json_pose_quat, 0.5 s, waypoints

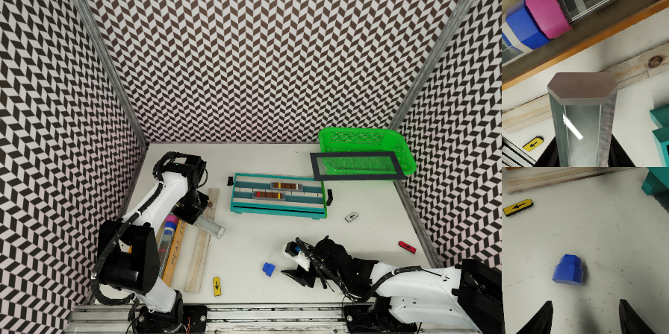R 146 -45 64, 32 73 -60, 92 -39 1, 55. L 276 258 127, 3 2 -100, 86 -50 1, 37. Camera -129 80 883, 63 -1 -77, -1 -100 1
{"right": {"position": [0.146, -0.045, 0.064], "rotation": [0.240, -0.747, -0.495, -0.374], "gripper": 0.055}, "left": {"position": [0.276, 0.258, 0.127], "rotation": [0.004, -0.867, -0.498, -0.017], "gripper": 0.037}}

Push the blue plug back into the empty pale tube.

{"right": {"position": [0.132, -0.027, 0.064], "rotation": [0.255, -0.744, -0.434, -0.439], "gripper": 0.056}, "left": {"rotation": [0.004, -0.867, -0.498, -0.019], "gripper": 0.025}}
